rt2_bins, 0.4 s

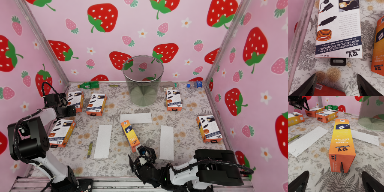R 146 -26 86, 79 51 -35, 53 -85 -3, 94. L 418 432 76, 56 9 -82, 16 -99 0, 72. Camera -116 -57 885, 63 0 -77, -1 -100 0

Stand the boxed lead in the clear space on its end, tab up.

0 128 128 128 128 128 128 0 128 129 128 129 128 129 61
